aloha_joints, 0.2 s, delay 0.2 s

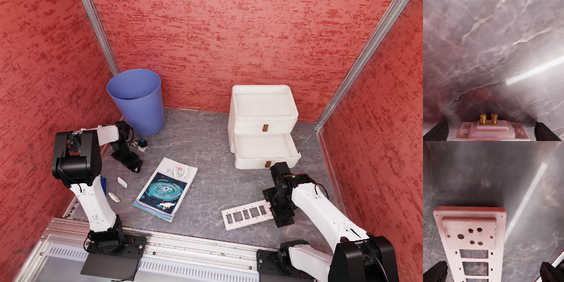R joints 14 68 40 -60 0 84, 165 -265 69, 1 -1 -100, -94 -33 -1, 85. L joints 12 112 70 -49 0 40, 329 374 17, -2 0 -100, -48 -88 1, 79. Camera -114 -32 821, 62 4 -78, 10 -99 2
[0.214, 1.956, 1.227, -0.864, 0.004, 0.704, 0.89, 0.244, 1.192, 0.692, -1.055, -0.002, 1.470, 0.96]

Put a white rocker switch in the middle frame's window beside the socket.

[0.214, 1.956, 1.228, -0.864, 0.004, 0.704, 0.89, 0.110, 1.091, 0.647, -0.974, -0.098, 1.298, 0.97]
